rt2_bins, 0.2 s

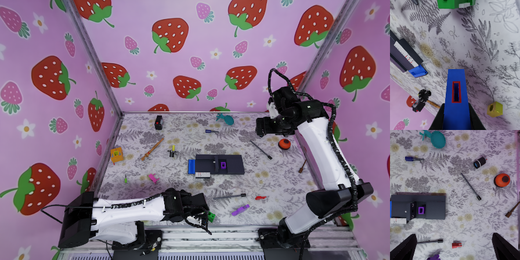R 349 -245 308, 45 1 -89, 0 -100 -1, 92. L 131 115 101, 48 -4 -87, -72 55 -42, 24. Camera -123 66 883, 64 0 -77, -1 -100 0

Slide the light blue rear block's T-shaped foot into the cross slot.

0 128 128 128 128 128 128 0 132 126 129 109 121 146 255
